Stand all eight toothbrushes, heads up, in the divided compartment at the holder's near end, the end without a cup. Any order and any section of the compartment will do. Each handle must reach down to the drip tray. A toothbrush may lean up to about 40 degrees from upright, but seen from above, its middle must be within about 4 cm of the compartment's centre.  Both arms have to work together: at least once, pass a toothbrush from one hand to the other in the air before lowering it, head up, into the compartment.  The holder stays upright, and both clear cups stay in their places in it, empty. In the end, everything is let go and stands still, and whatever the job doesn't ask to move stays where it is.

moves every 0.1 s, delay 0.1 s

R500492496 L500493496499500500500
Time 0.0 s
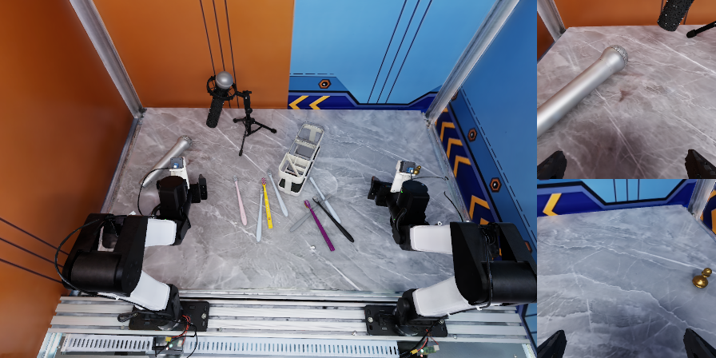C558 R593695369512542590599502486092 L432694374488542590599507510092

R499484492498500500500 L500485491498500500500
R497469489498498500500 L500477487495499499500
R494458487498495500500 L501473485492499498500
R484454488497488500500 L508478488485499495500
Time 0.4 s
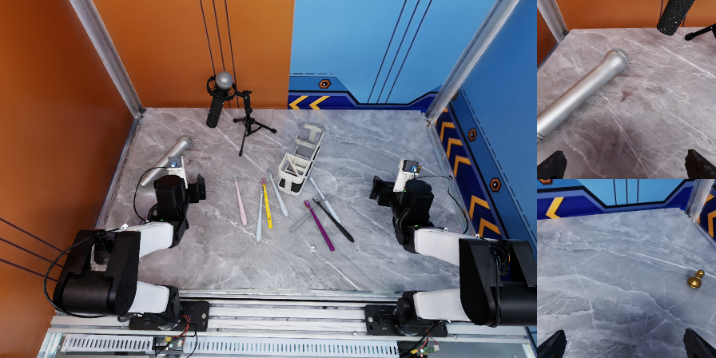C558 R592689367512542590599502486092 L432689371488543589599507510092

R476455487496482500500 L514482491480499493500
R464463485494473500500 L527497494471500489500
R456468483493466500500 L534510494464499487500
R450469482495461500460 L539523495458498487460
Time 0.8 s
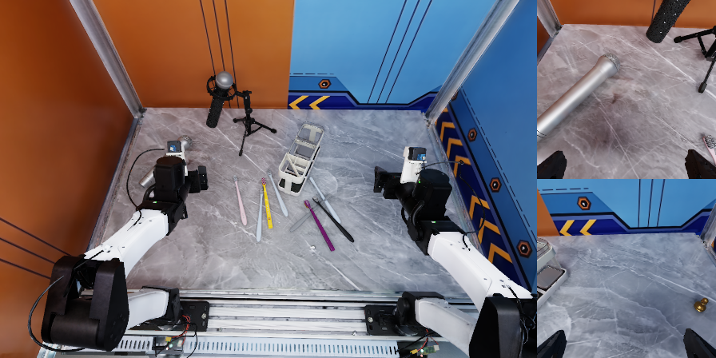C558 R586672365496540592600503503092 L438680372492556583600502509092

R447466481497458500460 L541532493454496487460
R444460480501456501461 L540533491453494490460
R443455479504455503481 L539529489453492492481
R444453479507456504490 L537524490456491495490
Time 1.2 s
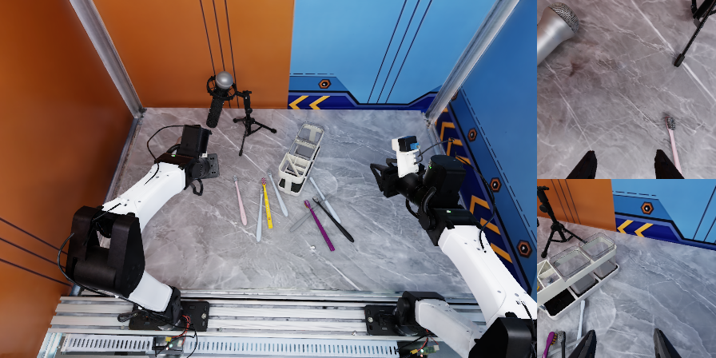C558 R571660362462541583592503540040 L452685378499584554599495510040

R446455479508456505500 L535520490459490497500
R451461481507461504500 L530518491464491499500
R455464483507465504500 L526515492468492500500
R464472485506472504500 L518511490476494500500
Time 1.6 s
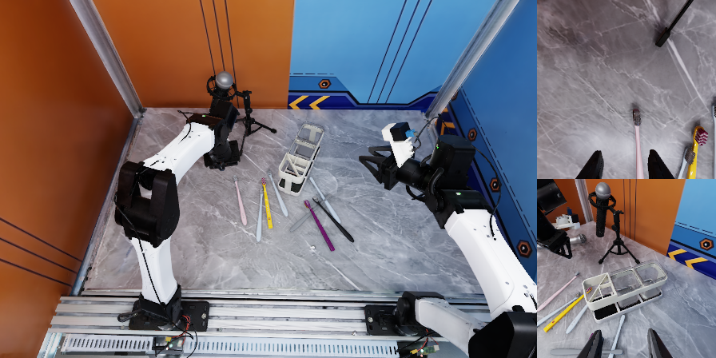C558 R558647359433533566571502571035 L466691383500597524598496518035

R473478487505479503500 L511508488481495501500
R484487489502487502500 L503505484486496501500
R489491491501491502500 L500502486490497502500
R493493494501494501500 L499503487493498502500
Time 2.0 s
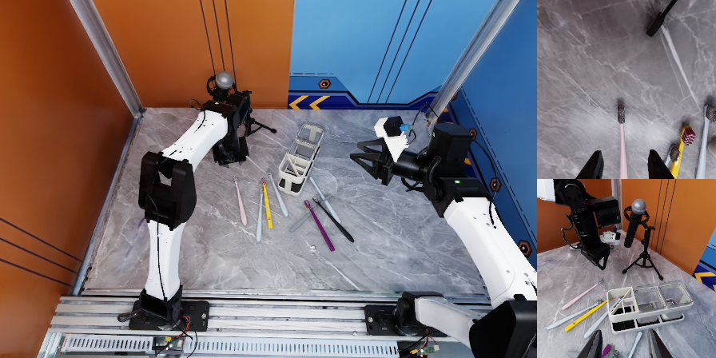C558 R551642357421529554556500583035 L470692384500599511597498522035

R495494495501496501500 L499502489494499502500
R495495496501496501500 L500502492495499501500
R496494496501497501500 L499502493495499501500
R496495497 L499502494496499501500
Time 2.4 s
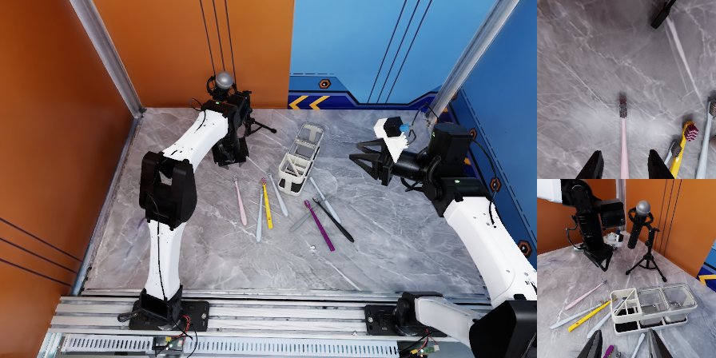C558 R550641357420528553555500584035 L470692383499600508597499523035

R498496498 L499502496
R499498499 L500501497
hold
hold
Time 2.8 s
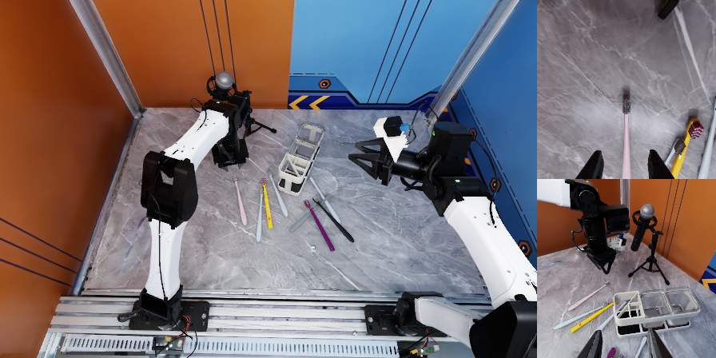C558 R549640356419527551553500585035 L470693381498600505597501524035

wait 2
L501506503501501499500
L503512506501501498500
L502526506500501498500
L501541504498501498500
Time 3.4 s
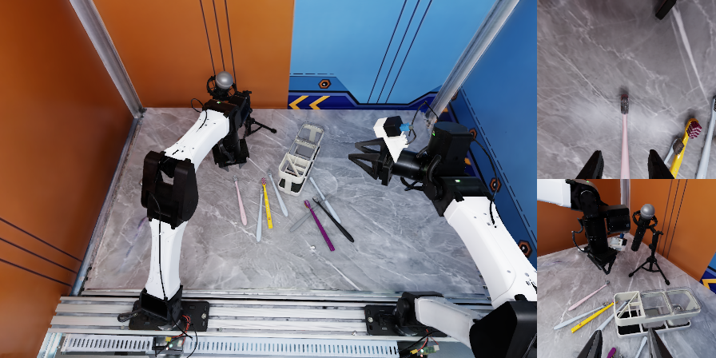C558 R549640356418527551553500585035 L470694382499600505597500524035

L499547500496501499500
L499546499497501499500
L499535501
L499525501500501499500
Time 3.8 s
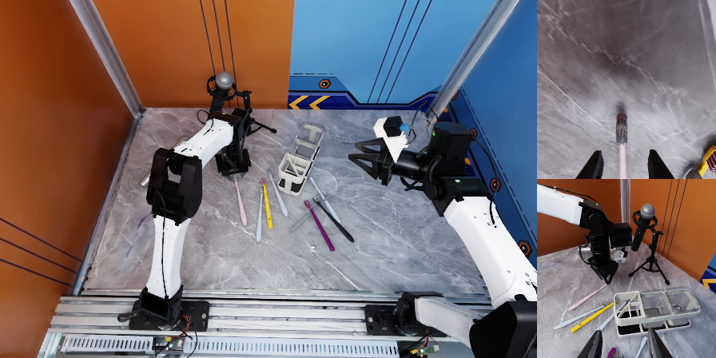C558 R549640356418527551553500585035 L471707381499600500597501524035

L499516503
L498513501
L497510499
L497508498
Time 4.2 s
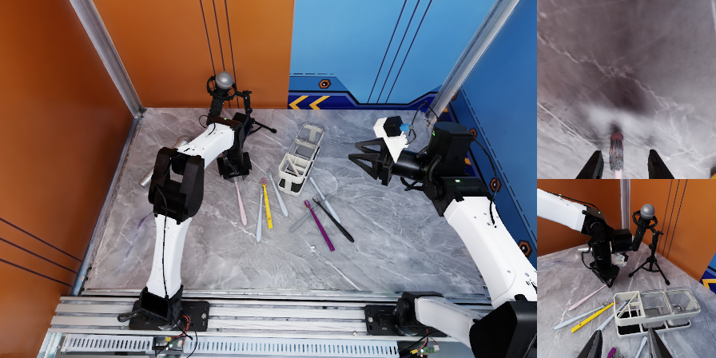C558 R549640356418527551553500585034 L471711381500600501597500523035

L497506498500501501490
L497506498499501501490
L496506498499501501494
L496506498
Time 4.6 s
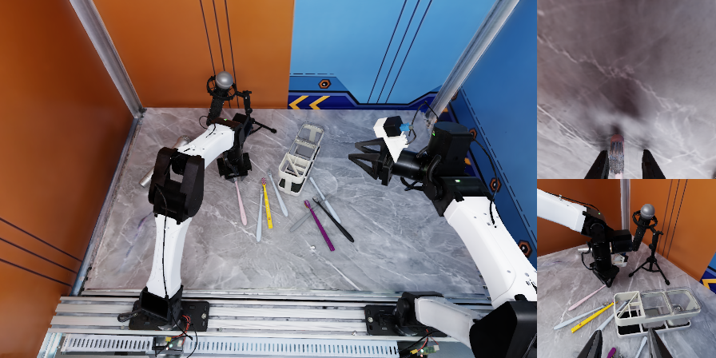C558 R549640356418527551553500585034 L471711381500600501597500523025

L497505498
L497504499
L497502500500500500475
L498501501500500500475
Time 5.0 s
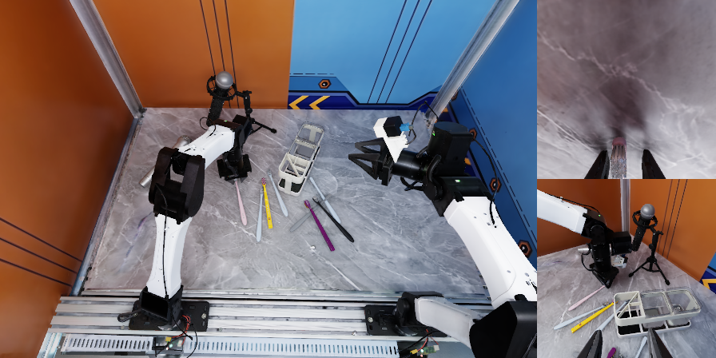C558 R549640356418527551553500585034 L471712381500600500597500522010

L498500500500500500490
L498500500500500500493
L498500500500500500493
L499500500500500500493
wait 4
L499488502503499501493
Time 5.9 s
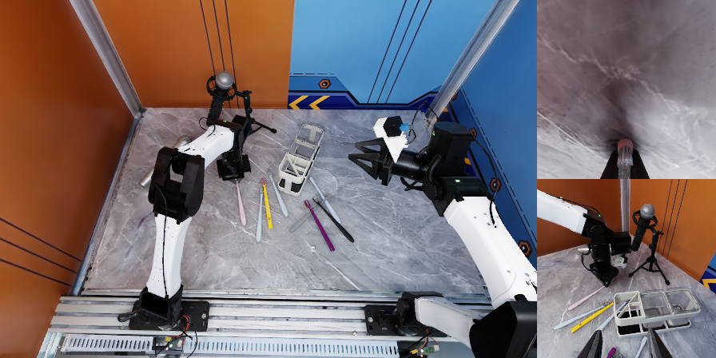C558 R549640356419527551553500585034 L470713381500600500598500522008

L499476503506499501493
L501455506513501500493
L504434510520502500493
L514411511529507497493
L522400512535511495493
L531403504539517494493
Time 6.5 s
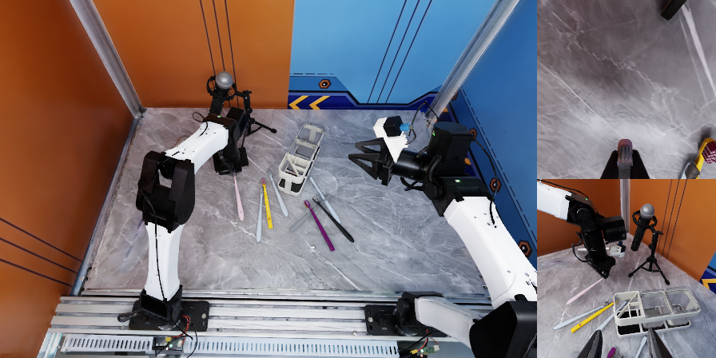C558 R549640356419527551553500585034 L470698382501599515598496520008

L537409500541520494493
L539413499542521494493
L540410503545521493493
L542405505548521492493
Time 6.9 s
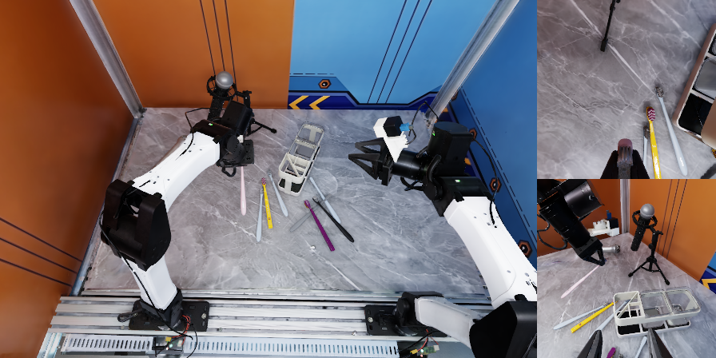C558 R549640356419527551553500585034 L481672377515585550599486494008

L542401504549520491493
L544397504551519490493
L545393503552517489493
L544394500551515488493
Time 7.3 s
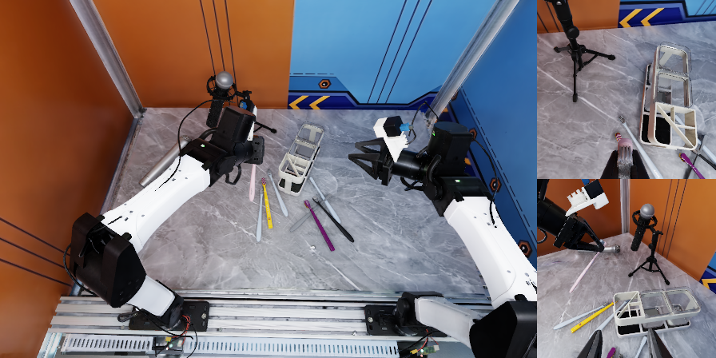C558 R549640356419527551553500585034 L491654376531562572595487471008

L544392497550514487493
L540402500545512486493
L537411503540510486493
L533431514530507488493
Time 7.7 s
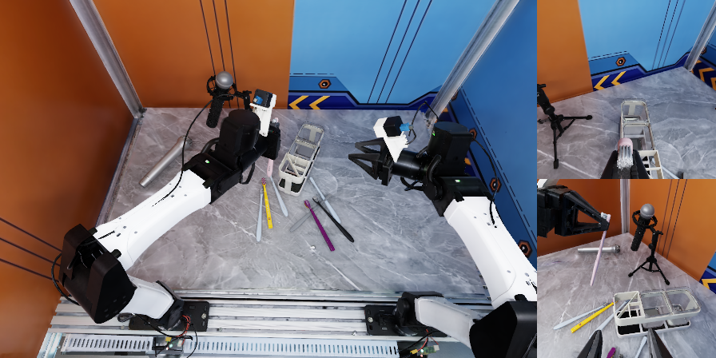C558 R549640356419527551553500585034 L504634375547529583588494453008

L533452524522505491493
L532468530515504493493
L528471529512503494493
L521466520512503493493
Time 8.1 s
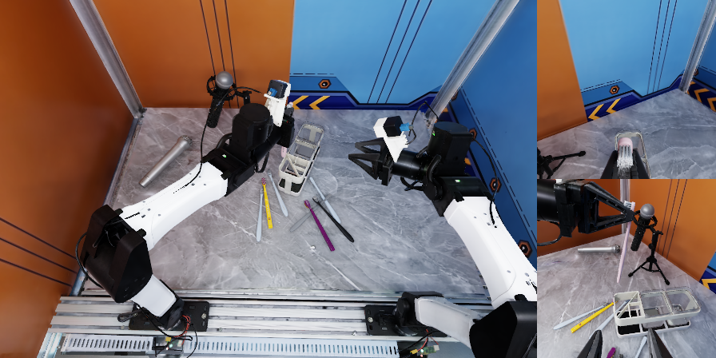C558 R549640356419527551553500585034 L513632384550517585587498450008

L517461512512503492493
L511460504511503492493
L508460500510503492493
L506462498509503493493
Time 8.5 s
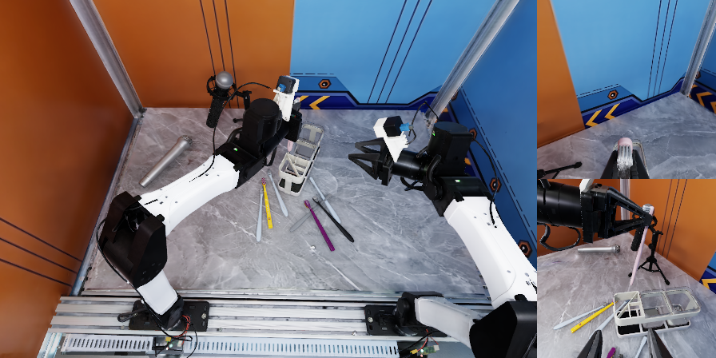C558 R549640356419527551553500585034 L516632389550515585586498450008

L506463498509503493493
L506464498509503493493
L506465498509503493493
L505469498508503494493
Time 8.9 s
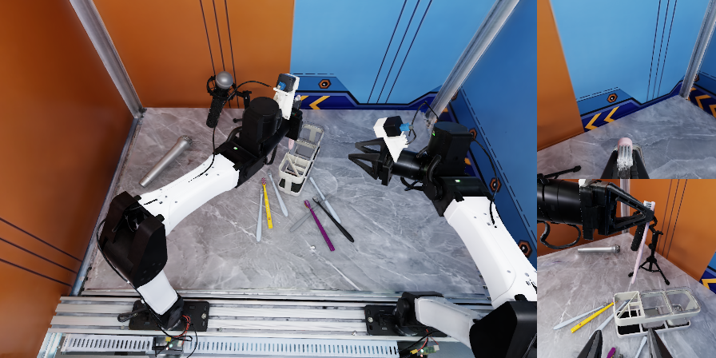C558 R549640356419527551553500585034 L517629389551513585586498449008

L504479498505502496493
L502490498503501498493
L501497498
hold
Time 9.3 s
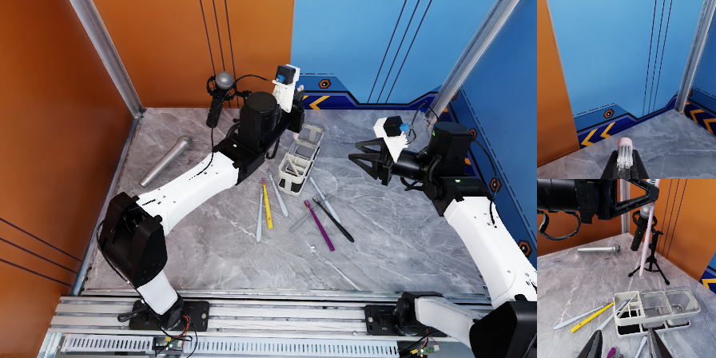C558 R549640356419527551553500585034 L518622389553504585585497447008

L500502498
L500503499
L499503499
L499503499
L499503499
L499503499
L499503500
L499503500
L498503499501500499493
L498502498502500498493
L498511497503500498493
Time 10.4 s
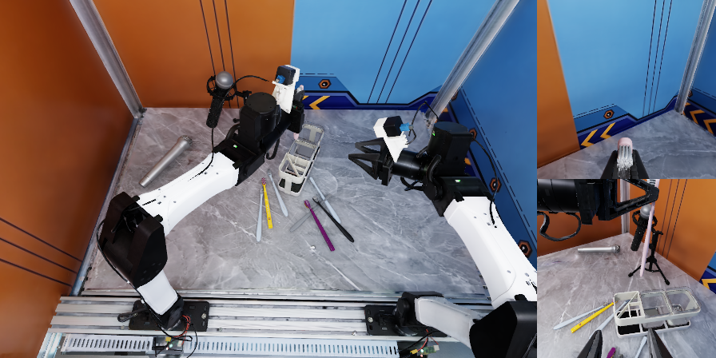C558 R549640356419527551553500585034 L518624389553505585585497447008

L498515496504500497493
L498520496504500497493
L498520496504500497493
L499515497505500496493
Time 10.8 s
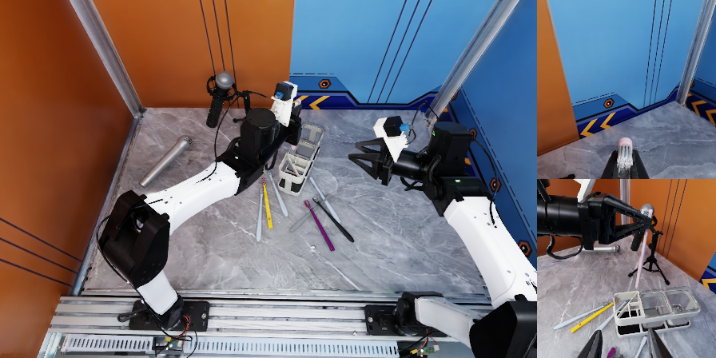C558 R549640356419527551553500585034 L517636387553507585585497447008

L500514499505500496493
L501516500504499496493
L503520501504500497493
L503528502502499498493
